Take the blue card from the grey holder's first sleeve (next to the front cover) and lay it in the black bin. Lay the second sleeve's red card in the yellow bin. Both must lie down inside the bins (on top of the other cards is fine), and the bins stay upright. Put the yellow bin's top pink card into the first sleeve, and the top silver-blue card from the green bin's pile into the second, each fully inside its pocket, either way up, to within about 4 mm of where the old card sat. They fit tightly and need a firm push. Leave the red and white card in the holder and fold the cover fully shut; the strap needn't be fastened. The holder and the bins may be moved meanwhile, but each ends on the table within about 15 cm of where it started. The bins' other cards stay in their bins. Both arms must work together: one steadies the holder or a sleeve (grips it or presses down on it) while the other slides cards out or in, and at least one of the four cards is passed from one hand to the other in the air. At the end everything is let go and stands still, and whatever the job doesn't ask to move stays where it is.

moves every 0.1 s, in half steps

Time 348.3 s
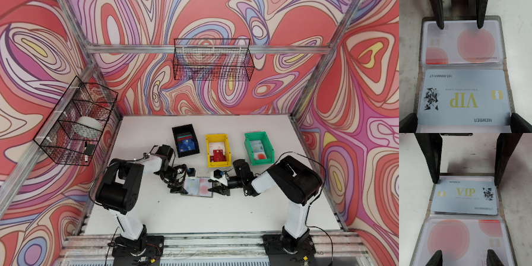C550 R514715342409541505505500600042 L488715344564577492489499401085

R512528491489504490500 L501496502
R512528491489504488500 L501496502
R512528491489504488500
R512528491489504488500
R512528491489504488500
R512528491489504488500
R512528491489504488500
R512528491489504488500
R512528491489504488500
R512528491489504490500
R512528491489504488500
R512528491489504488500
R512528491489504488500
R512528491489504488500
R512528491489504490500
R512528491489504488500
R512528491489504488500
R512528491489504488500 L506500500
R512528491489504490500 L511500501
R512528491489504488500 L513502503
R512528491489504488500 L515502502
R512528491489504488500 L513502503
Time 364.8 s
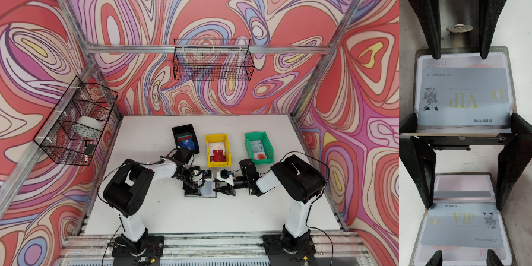C550 R520715342407538503504500600042 L505716343559580495494498400085

R514538490490506484500 L503492503
R514538490490506484500 L503492503
R514538490490506484500 L503492503
R514538490490506484500 L501492504
R514538490490506484500 L501492504
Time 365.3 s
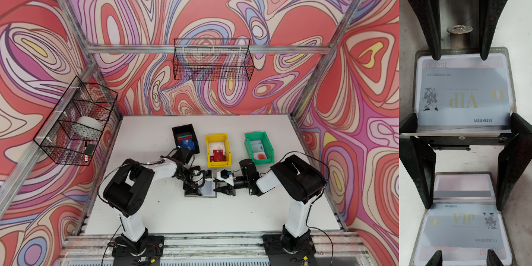C550 R520715342407538503504500600042 L505716343559580495494498400085

R514538490490506484500 L501492504
R514538490490506484500 L501492504
R514538490490506484500 L501492504
R514538490490506484500 L501494504
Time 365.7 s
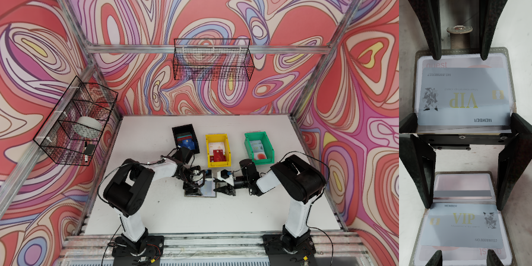C550 R520715342407538503504501600042 L505716343559581494494498400085

R514538490490506484500 L501494504
R514538490490506484500 L503494503
R514538490490506484500 L502494501
R512538491490506484500 L502494501
R512538491490506484500 L502496501
R514538490490506484500 L502496501
R512538491490506484500 L502496501
R512538491490506484500 L502496501
R512538491490506484500 L502496501
R512538491490506484500 L502496501
R512538491490506484500 L502496501
R512538491490506484500 L502496501
R512538491490506484500 L502496501
R510518491492502484500 L502496501
R509500494492496484500 L502496501
R508500492494496483500 L502496501
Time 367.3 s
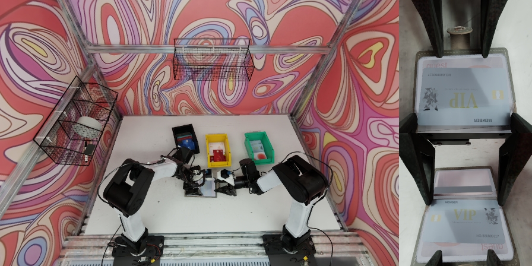C550 R522716342409542502504504600042 L505715343560580494494496400085

R513498495497496488500
R514488498503494495500
R513498501 L497502503
R506506500 L492508502505502505500
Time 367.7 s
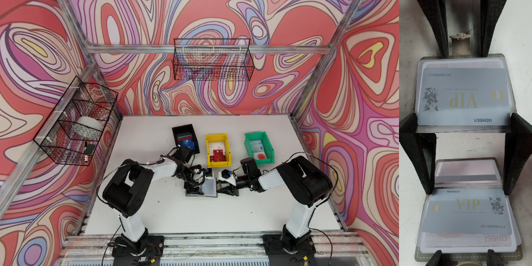C550 R524717341411545500502505600042 L507713343563578494494497400085

R501506502 L490514501504500507500
R501512502 L489516499503500510500
R502516501 L488516501503500510500
R504522501 L488516501502500508500
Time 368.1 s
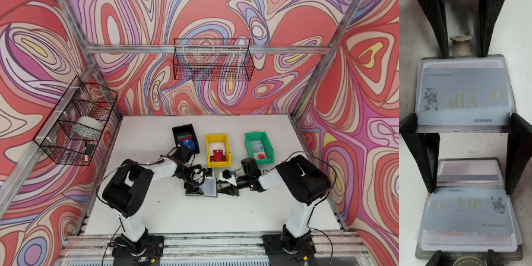C550 R524717341409542498500504600042 L507713343563578494493498400085

R505528503 L488514501502498508500
R504528501498502492500 L489514499500498508500
R504526501497504490500 L489516497500492506500
R504526501497506488500 L486518495501488502500
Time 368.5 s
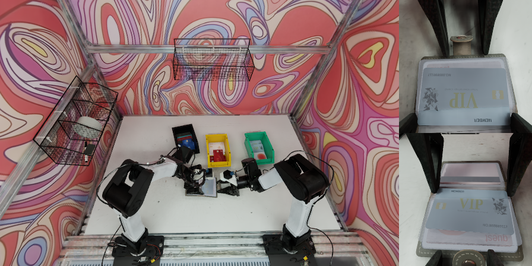C550 R524717341408540497498503600042 L506714343562578495494499400085

R505526503497506488500 L488516493501488502500
R504526501495506489500 L488510495499492502500
R504526501495506489500 L493504496
R504524501497506488500 L493504496
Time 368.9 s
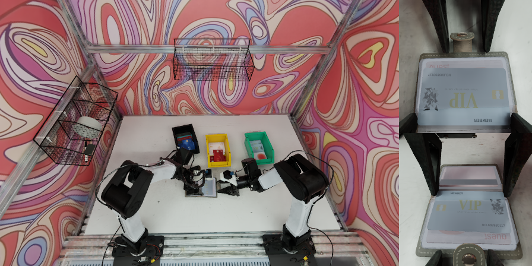C550 R524717341408540497498503600042 L506715343562578497497499400085

R504526501495506489500 L493504498
R504526501495506489500 L493506498
R504526501495506489500 L493504498
R504526501495506489500 L493504498
R504526501495506489500 L493506498
R504526501495506489500 L493506498
R504526501495506489500 L495506497
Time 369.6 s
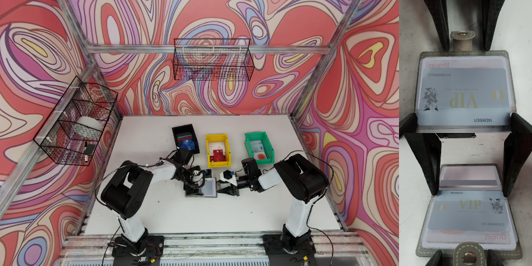C550 R524717341408540497498503600042 L505715343562579498498499400085

R504526501495506489500 L497504497
R504526501495506489500 L497502497
R504526501495506487500
R506526500495506487500
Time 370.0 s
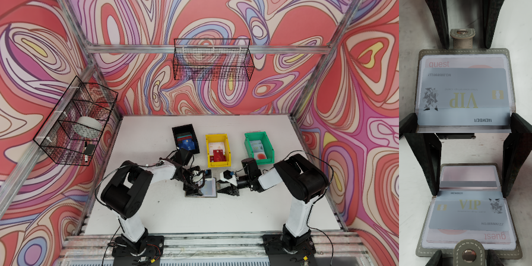C550 R524717341408540497498502600042 L505716343561579498498499400085

R504526501495506489500
R504526501495506489500
R504526501495506489500 L506500498
R504526501495506489500 L512500497
R504526501495506489500 L516498498
R504526501495508489500 L522498498
R504526501495508487500 L525498500498498499500
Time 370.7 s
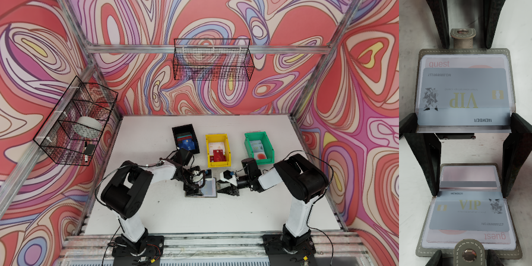C550 R524717341408540497498502600042 L505716343561580498499499400085

R506526500495508487500 L529498501
R506526500495508487500 L527496501
R507526502495508487500 L523496500
R504526501495506487500 L521496501
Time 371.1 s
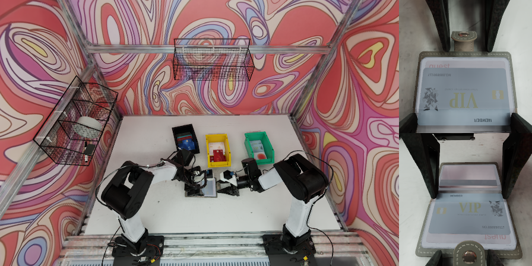C550 R524717341408540497498502600042 L506716343560580499500499400085

R504526501495506489500 L521496501
R504524501495506489500 L521498501
R505524503495506489500 L521496501
R504524501495506489500 L519496501
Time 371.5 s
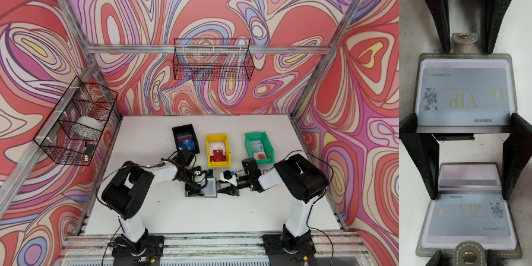C550 R524717341408540497498502600042 L507716343560580499500498400085

R504524501495506489500 L516498500
R504524501495506489500 L515498500
R504524501495506489500 L515498500
R504524501495506489500 L518496499
R504524501495506489500 L521494501
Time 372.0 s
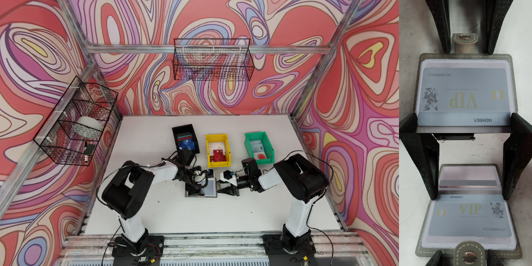C550 R524717341408540497498502600042 L507716343559580499501498400085

R504524501495506489500 L523494500
R504524501495506489500 L525492500500504494500
R504524501495506489500 L525494500500504494500
R504524501495506489500 L525494500500504494500
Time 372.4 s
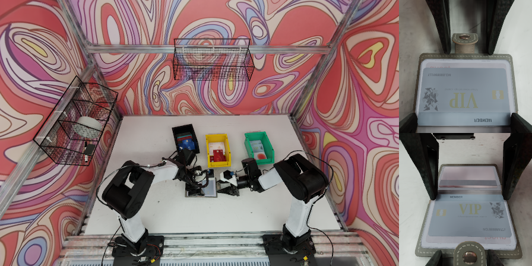C550 R524717341408540497498502600042 L507715343559581499501497400085

R504524501495506489500 L525494502500504494500
R504526501495506489500 L525494500500504492500
R504526501495506489500 L525494502502504491500
R504524501495506489500 L525494500502504491500
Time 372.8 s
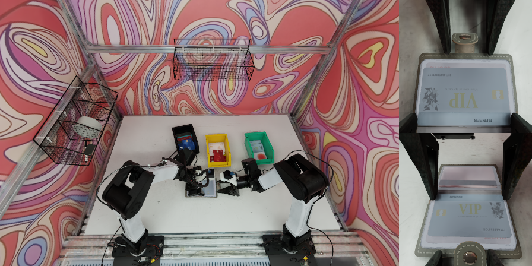C550 R524717341408540497498502600042 L507715343558581498502497400085

R504526501495506487500 L525494500502504491500
R504526501495506487500 L525494500502504491500
R504526501495506489500 L517496502502504491500
R504524501495506489500 L511498501502504493500
R504524501495506489500 L511498501502504493500
R504526501495506489500 L504500501502504493500
R504526501495506489500 L500502500502502493500
R504524501495506487500 L498502501503502495500
R504524501495506487500 L498502501503502495514
R504524501495506489500 L498502501503502495507
R504524501495506489500 L498502501503502495505
